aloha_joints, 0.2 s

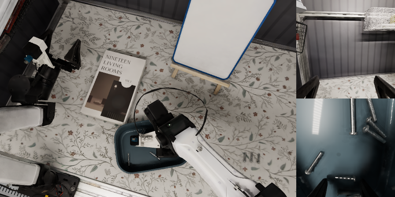R joints 48 110 74 -52 -1 -59, 228 -42 25, -2 3 -100, 96 29 -1, 52. L joints 12 97 27 86 20 -3, 421 338 229, 96 -13 26, -13 -99 -2, 90. Camera 136 -5 750, 31 8 -95, 27 -96 0
[0.209, 1.696, 0.473, 1.502, 0.347, -0.052, 1.00, 0.829, 1.926, 1.288, -0.911, -0.019, -1.022, 0.58]

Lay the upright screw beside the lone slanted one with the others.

[0.209, 1.696, 0.473, 1.502, 0.347, -0.052, 1.00, 0.823, 1.936, 1.266, -0.872, -0.023, -1.021, 0.58]
